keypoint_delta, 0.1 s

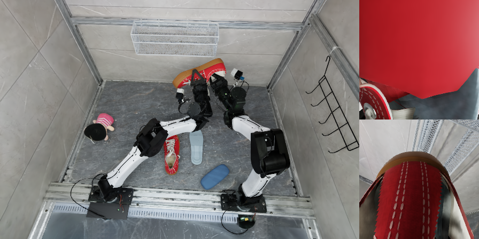R 143 604 653, -48 -23 85, 23 90 37, 11. L 76 616 659, -23 -37 90, -18 -89 -42, 86. Camera 938, 0 83 56, 100 0 0

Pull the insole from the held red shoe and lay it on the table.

R502494503506504505505496501 L500500498508536517495464483
